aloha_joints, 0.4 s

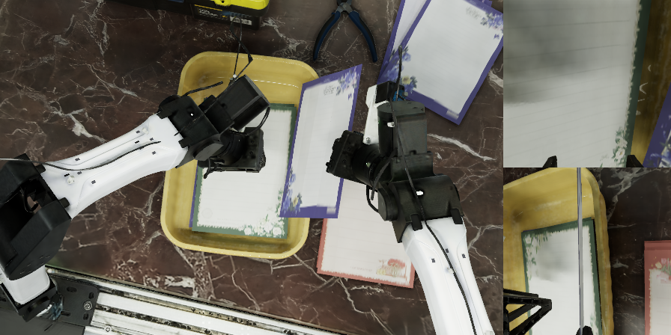R joints 20 81 64 -39 -17 28, 323 -135 170, 38 46 -81, 5 -88 -48, 0. L joints -40 109 79 -42 14 -50, 293 -1 73, 4 -38 -93, 11 -92 38, 39. Camera 74 -53 1078, 20 4 -98, 21 -98 0
[-0.703, 1.911, 1.383, -0.729, 0.251, -0.868, 0.44, 0.343, 1.413, 1.111, -0.688, -0.298, 0.484, 0.00]

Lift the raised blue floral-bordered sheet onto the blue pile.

[-0.491, 1.578, 1.178, -0.829, 0.198, -0.670, 0.53, 0.143, 1.386, 1.232, -0.919, -0.558, 0.326, 0.00]
